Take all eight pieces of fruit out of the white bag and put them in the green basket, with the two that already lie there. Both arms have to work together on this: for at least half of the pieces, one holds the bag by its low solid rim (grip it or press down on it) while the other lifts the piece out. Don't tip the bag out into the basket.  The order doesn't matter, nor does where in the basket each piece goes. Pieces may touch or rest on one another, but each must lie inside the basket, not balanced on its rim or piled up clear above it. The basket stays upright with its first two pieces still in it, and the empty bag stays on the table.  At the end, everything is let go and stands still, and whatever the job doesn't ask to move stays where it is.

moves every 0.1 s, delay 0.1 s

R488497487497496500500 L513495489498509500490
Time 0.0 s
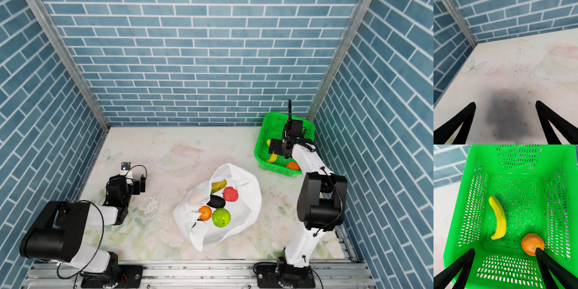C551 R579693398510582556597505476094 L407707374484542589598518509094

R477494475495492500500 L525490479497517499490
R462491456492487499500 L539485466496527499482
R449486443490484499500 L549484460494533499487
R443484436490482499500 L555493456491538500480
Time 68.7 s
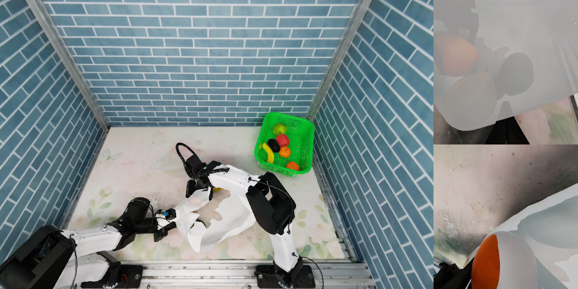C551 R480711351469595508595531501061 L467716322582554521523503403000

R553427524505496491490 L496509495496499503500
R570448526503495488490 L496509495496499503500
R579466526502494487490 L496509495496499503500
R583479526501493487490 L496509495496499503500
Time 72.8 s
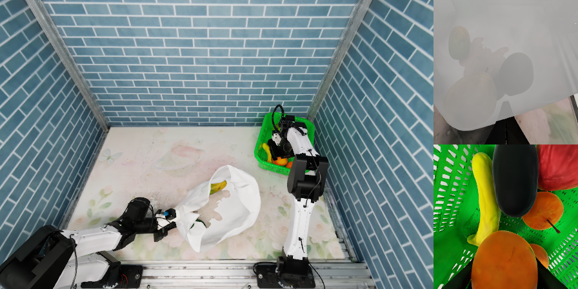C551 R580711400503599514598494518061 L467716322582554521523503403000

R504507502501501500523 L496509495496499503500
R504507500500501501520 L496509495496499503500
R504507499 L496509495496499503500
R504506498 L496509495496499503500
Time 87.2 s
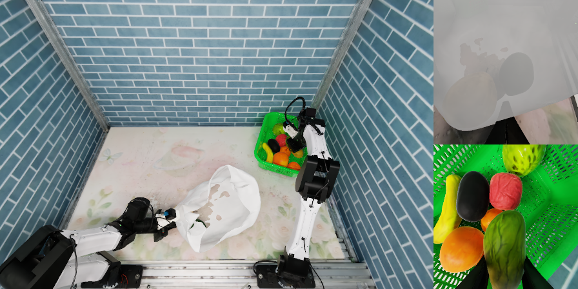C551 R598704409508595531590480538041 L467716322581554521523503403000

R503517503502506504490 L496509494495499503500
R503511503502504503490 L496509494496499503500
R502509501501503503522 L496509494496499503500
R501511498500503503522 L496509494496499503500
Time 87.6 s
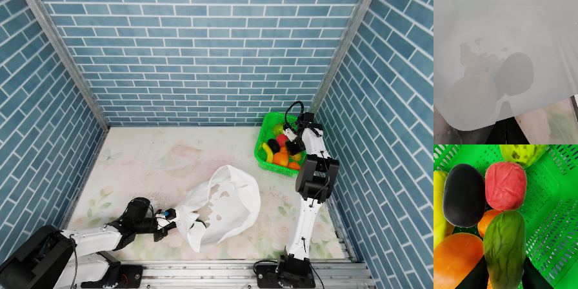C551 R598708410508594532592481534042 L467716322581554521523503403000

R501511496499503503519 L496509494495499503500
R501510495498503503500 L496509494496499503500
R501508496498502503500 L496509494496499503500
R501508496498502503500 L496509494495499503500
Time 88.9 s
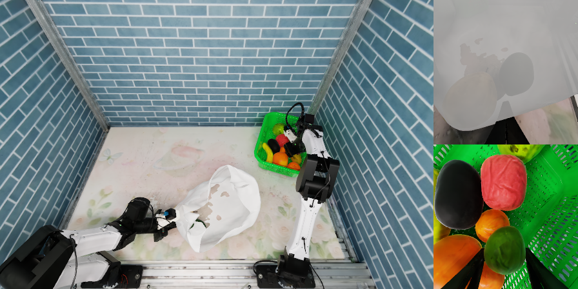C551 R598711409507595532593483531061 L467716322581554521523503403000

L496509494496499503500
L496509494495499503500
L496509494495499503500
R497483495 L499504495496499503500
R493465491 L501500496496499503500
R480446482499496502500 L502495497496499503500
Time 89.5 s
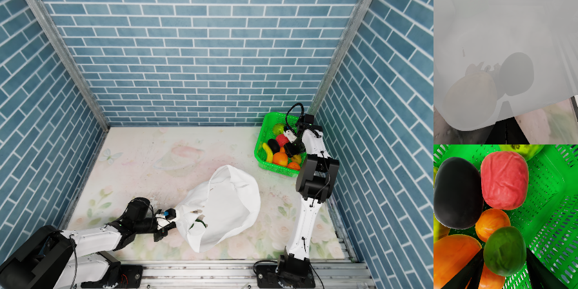C551 R598711408506595530594484532061 L467716322581555521523503403000

R470426476499494502500 L504490499496499503500
R453419465499490503506 L505483499497500501500
R439418458500487504506 L507476500
R429438448498486504507 L503464500499502497500
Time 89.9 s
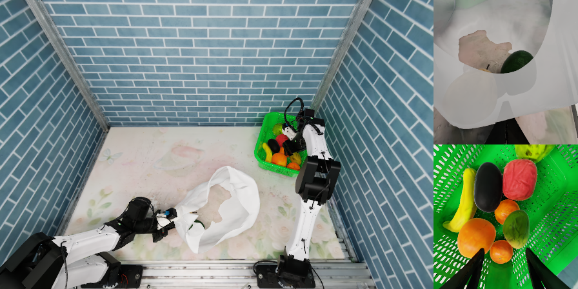C551 R591698402502597526592488536065 L465716322577560521526501403000

R427461441496487505500 L500452501501502496500
R428482440494488505505 L484451498501494497524
R430489443495489505500 L467458492499486500524
R431489447497490505505 L451472484495479504540
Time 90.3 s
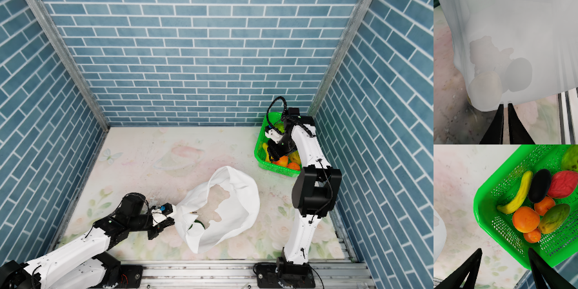C551 R567688384494598519586496551073 L461706322575561526532502405015

R431487448498491505500 L443480481492475506527
R431486449499491506505 L439484480490473507540
R432487449499492506500 L438485477490473507529
R433491448498492506505 L447486477491479506533
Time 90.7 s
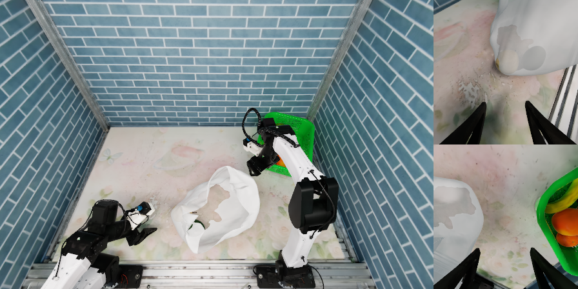C551 R544688367488599510578503562079 L440701320557568546562501421068

R433493448497493506500 L458485477494485504519
R433498449497493507505 L484485482498497501509
R433501449497493507500 L504484489503506498500
R434507450497494507505 L515484496506512497500
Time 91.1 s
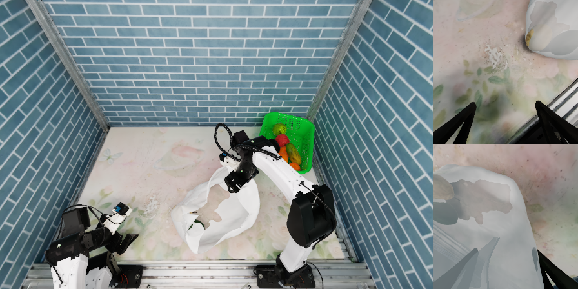C551 R521690350484599502570510571085 L422702314537579550581499442093

R433509452497494508500 L513482503508509496500
R434511455497494509500 L510480507509506496500
R435513457497494509500 L509481507508505496500
R443514465497496508505 L508483507508504496500
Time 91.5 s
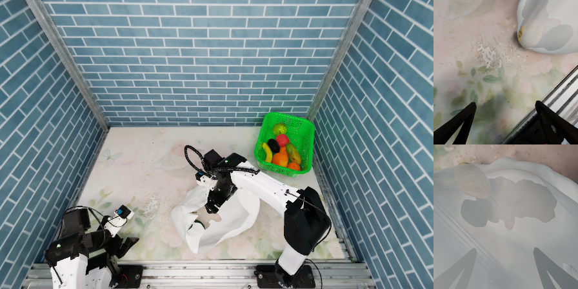C551 R500695333480598494560517578089 L424701312540578548577499437093

R451515470497497506505 L506489505506503496500
R469508484499500505500 L504494503504502497500
R482501495500501505500 L502496503
R492496500501501504500 L500498502
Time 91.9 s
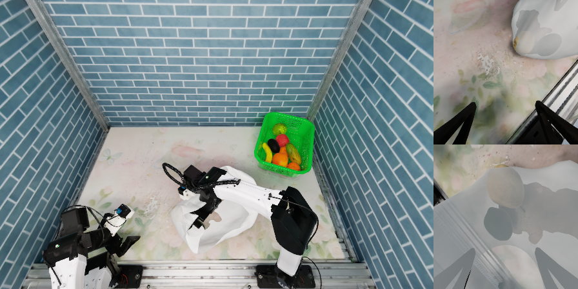C551 R487700323477597489556522580093 L426698313545574550575500433093

R495496501501501503500 L499499502
R496496500 L498500502
R496496500 L498500501
R497496500 L498500501
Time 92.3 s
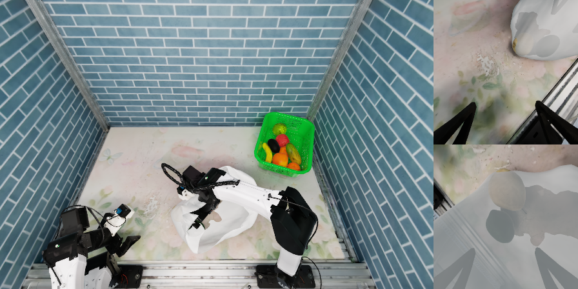C551 R486700323476596490556523580093 L426697313545574550574500433093

R499497500 L498500501
R499497500
R500497500
R500497500
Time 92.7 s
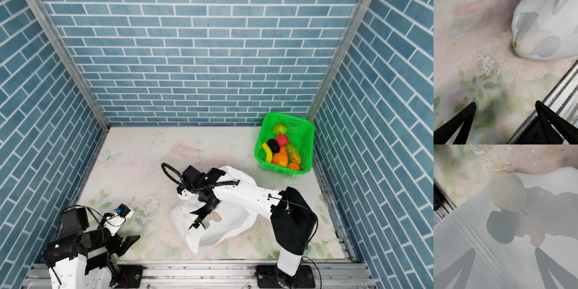C551 R485700323475596490556523579093 L426697314545574551575500434093

R500497500
R500497500
R500497500
R500497500
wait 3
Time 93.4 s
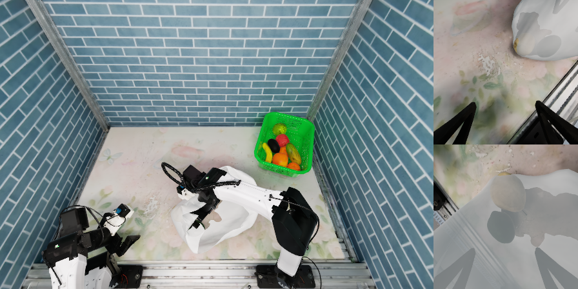C551 R485700323474596491556523580093 L426697314545574551575500434093

hold
R495510494500498500500
R490520488500496500500
R487531486500496500500
R485536489
R485539496
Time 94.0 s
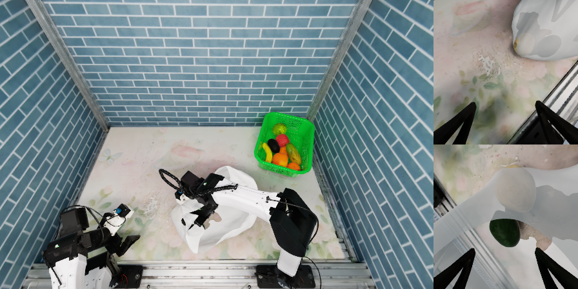C551 R484704320474596490553523582093 L426697314545574551575500434093

R486540499
R487535500
R489528500
R491519501
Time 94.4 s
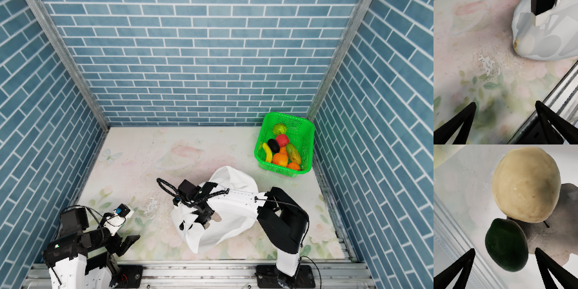C551 R481713318474596489553523582093 L426697314545574551575500434093

R495514501
R498512500
R500512499
R501512499
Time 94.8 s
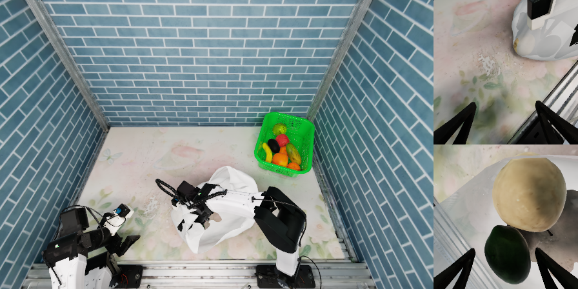C551 R479715319472596490552524582093 L426697314545574551575500434093

R501512499499500497500
R501510499
R501506499
R500502500500500499460
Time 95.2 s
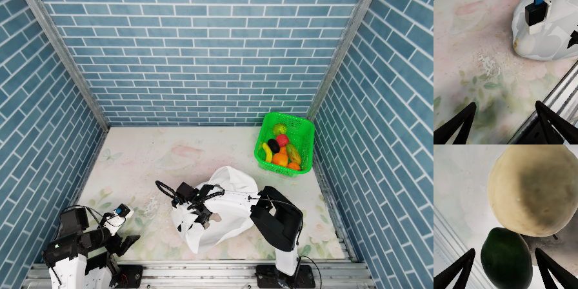C551 R479717319474596489553524582093 L426697314545574551575500434093

R500500501501500500460
R500500501501500500460
R500500501500500500460
R500500501500500500460
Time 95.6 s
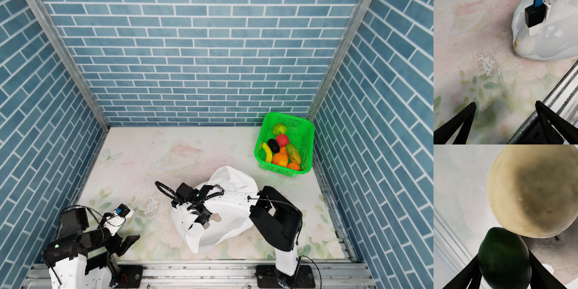C551 R479718319474596489553523582059 L426697314545574551575500434093

R500500500500500500460
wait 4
R501483501
R502466501
R511447512503499498490
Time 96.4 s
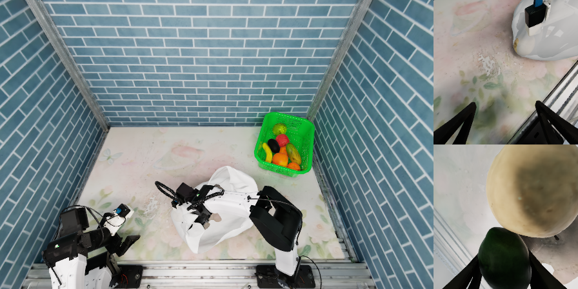C551 R479717318475596489553523582059 L426697314545574551575500434093

R519433522506498498490
R536430535509496496490
R551436544511495492490
R563452549511494490490
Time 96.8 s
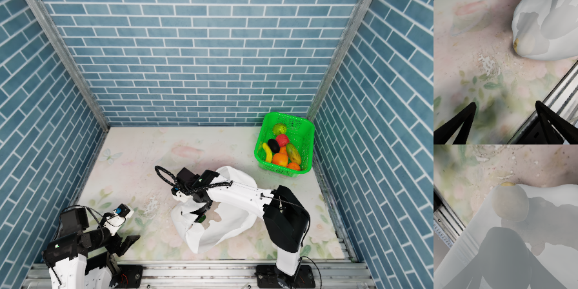C551 R482700327476597495554518582059 L426697314545574551575500434093

R568465550510492489490
R571475551509491489490
R568478553510489490490
R565479555511488491490
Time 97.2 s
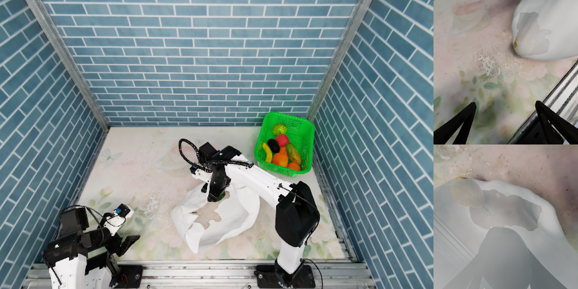C551 R502692346485599504555505584059 L426697314545574551575500434093

R562481556511488491490
R561484557511488490490
R561487557510488490490
R560488557510488489490
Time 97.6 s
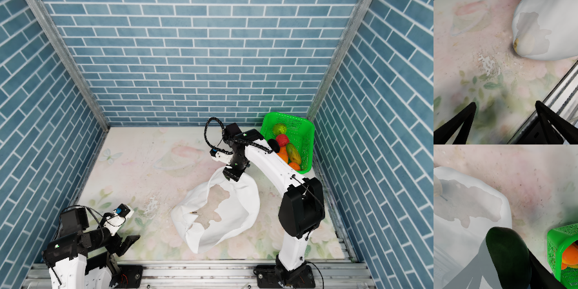C551 R522686365492598515551491586059 L426697314545574551575500434093

R560486558510489490490
R559485558510489490490
R559485558510489490490
R559485557509490490490
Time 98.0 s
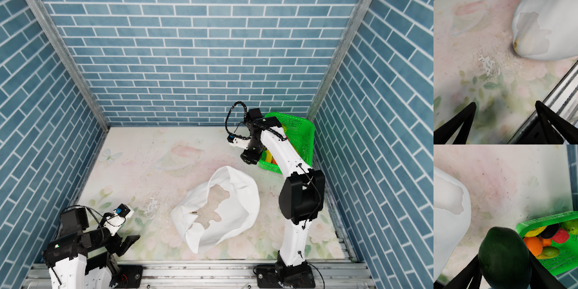C551 R542684385498597525545478587059 L426697314545574551575500434093

R557486556509490490490
R549487546508491491490
R540489536506491492490
R523492518502493494490
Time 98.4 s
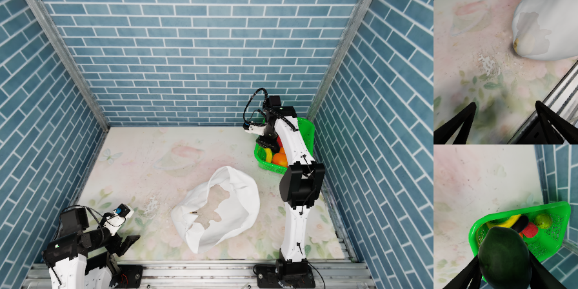C551 R560681404504593535539466586059 L426697314545574551575500434093

R511493507501494496490
R503496498499496498490
R502496496499497498490
R502495497
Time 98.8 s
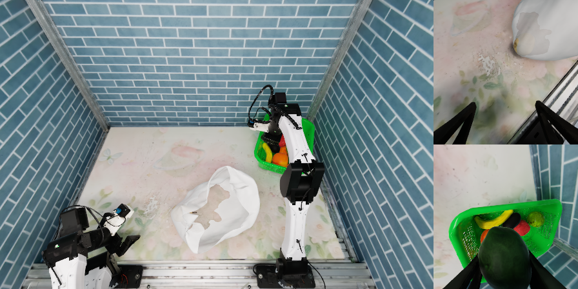C551 R564680408506593537534463587059 L426697314545574551575500434093

R502495498
R501495499
R501495500
R501496500
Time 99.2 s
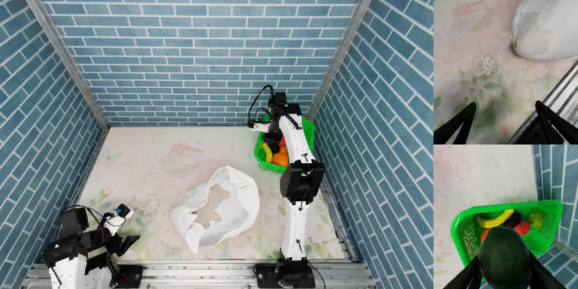C551 R564680407506593536532464587059 L426697314545574551575500434093

R501497500
hold
hold
hold
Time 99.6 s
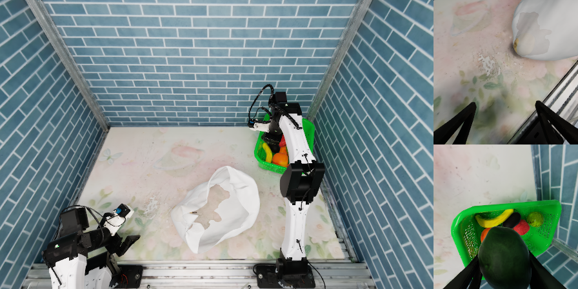C551 R564679407506593537532463587058 L426697314545574551575500434093

R507516506499501501490
R515532512
R520552518497501501490
R524568522495501501490
R513565518497501501490
R501557510
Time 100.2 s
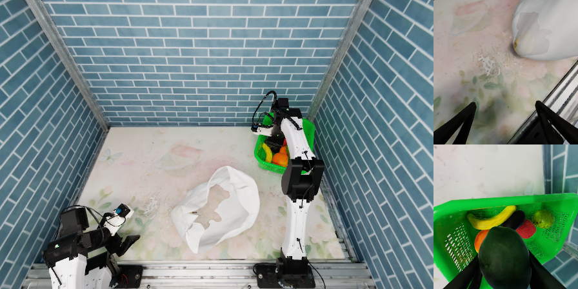C551 R571693410508594532534467588058 L426697314545574551575500434093

R495538505
R494522509504499501490
R495509509505499501490
R497506505503499501490
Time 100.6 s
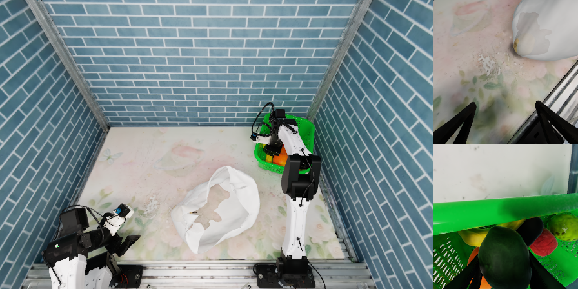C551 R572706411508595530534469589058 L426697314545574551575500434093

R497506502502500501522
R497504501501499501522
R497504500501500501519
R497502500
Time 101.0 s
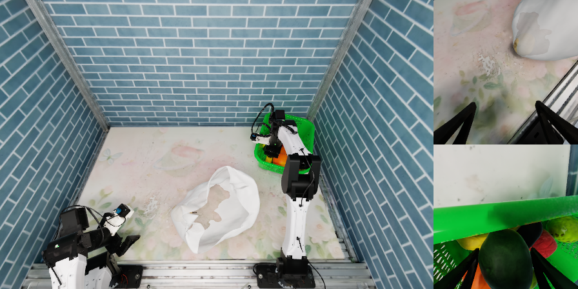C551 R572707412508595531534468588079 L426697314545574551575500434093

R497502499
R497502499
R497500499
R497497500
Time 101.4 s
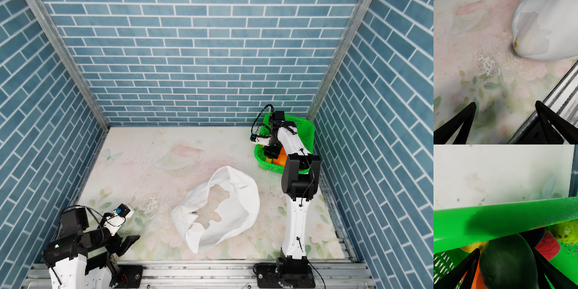C551 R572709412508595531534468589079 L426697314545574551575500434093

R497495501
R497494501
R498494501
R499494500
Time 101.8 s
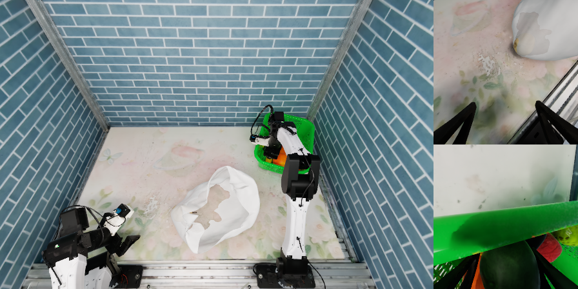C551 R571710412507595531534468589079 L426697314545574551575500434093

R500495500
R500496500
hold
hold
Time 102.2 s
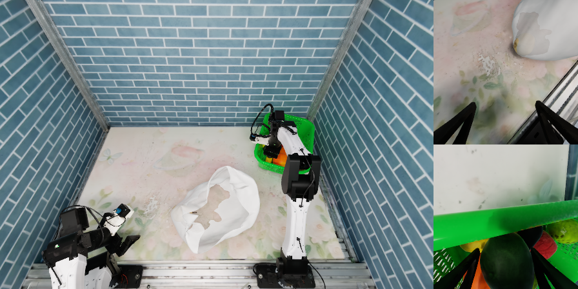C551 R571708412507594533534467588079 L426697314545574551575500434093

R500502499
R500502499
R500502500
R500502499
hold
R500502499
R501502500
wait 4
R498486494
R496470488
R487449481499496501500
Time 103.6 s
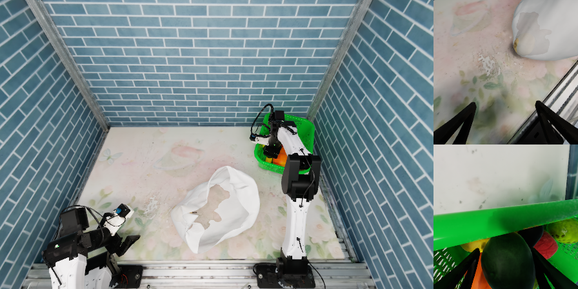C551 R571708411507595531534468588079 L426697314545574551575500434093

R478429477500493502500
R466421471501489502500
R458426462499486503500
R448449449495485503500
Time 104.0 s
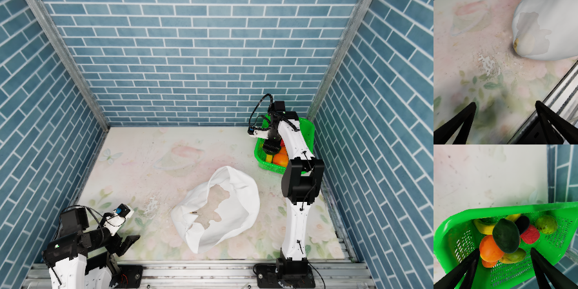C551 R564688407504594534530466589079 L426697314545574551575500434093

R443468444494484502500
R439488440493485502505
R438499441494486502505
R439503445496487503500
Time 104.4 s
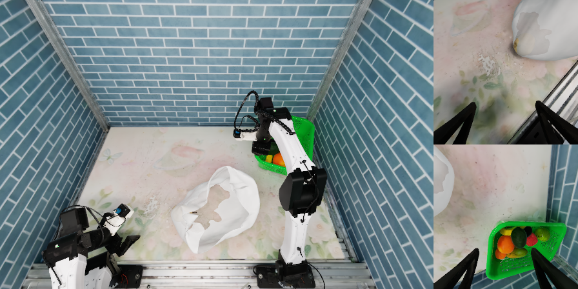C551 R544677390496595531514470594082 L426697314545574551575500434093

R439503449498489503500
R439501454499490504500
R438500455500490504500
R439503456500491504500
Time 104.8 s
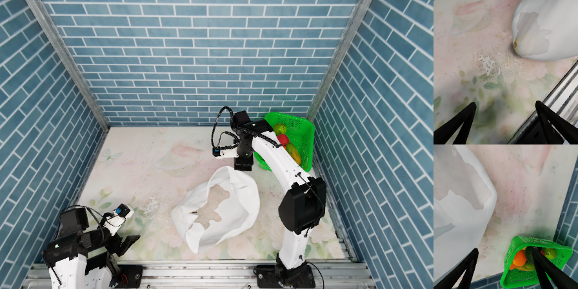C551 R523678371490596525498475597083 L426697314545574551575500434093

R439507454499491504500
R440514455499491504505
R441519456499492504505
R443526458499492504500
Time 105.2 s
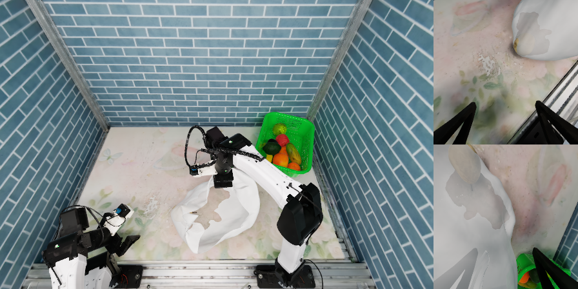C551 R502681355484597521484477596087 L426697314545574551575500434093

R443530461500492505500
R444534464500492505500
R444538466500492505500
R450536473499494504500
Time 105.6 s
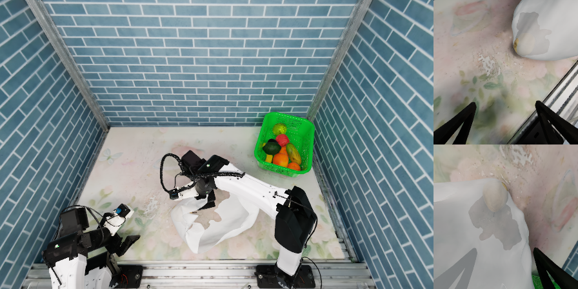C551 R484690339479596517472477593088 L426697314545574551575500434093

R457535479499495503500
R473524491499498503500
R485515498
R493510502
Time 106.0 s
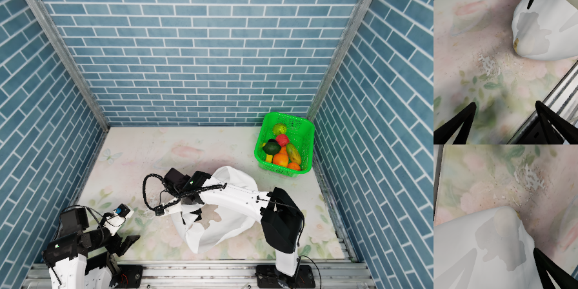C551 R472697331475596515466477591088 L426697314545574551575500434093

R496509502
R498509502
R499510502
R499509501
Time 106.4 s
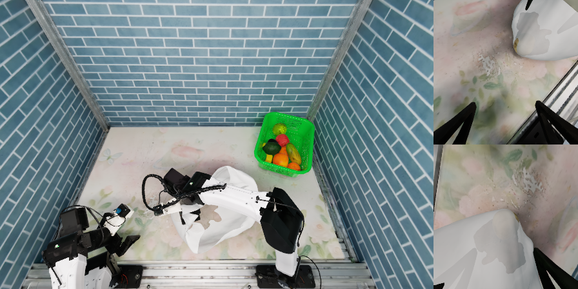C551 R471697331473595515467476591088 L426697314545574551575500434093

R499508501
R500504500
hold
hold
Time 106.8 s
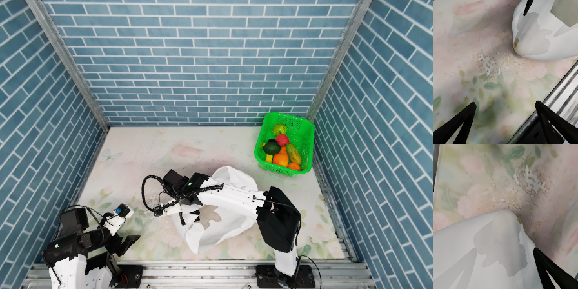C551 R471700331474596514467477592088 L426697314545574551575500434093

hold
R497512502
R492524505
R490534506
R488536507
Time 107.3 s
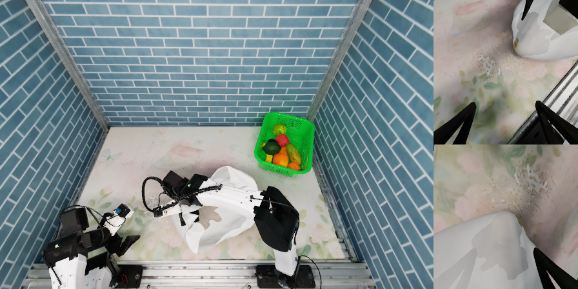C551 R470704332475596514467478592088 L426697314545574551575500434093

R488530507
R487524508
R489518507
R491515505
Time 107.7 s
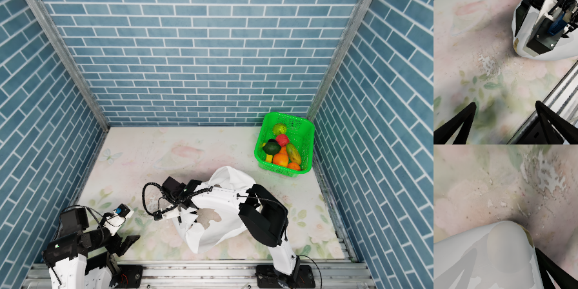C551 R467715333476596513467479592088 L426697314545574551575500434093

R494509504
R496504503
R498501502
hold
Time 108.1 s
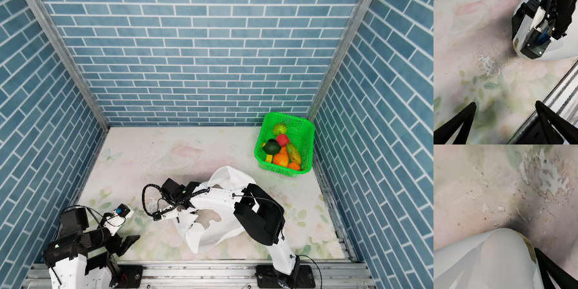C551 R466718334474596514467477592088 L426697314545574551575500434093

hold
hold
hold
hold
R500501500500500499460
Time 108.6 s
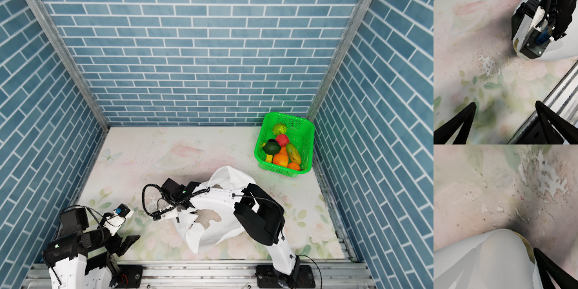C551 R466717334474595515467477592088 L426697314545574551575500434093

R500501500500500499460
R500500500500500499460
R500499500500500499460
R500499500500500499460
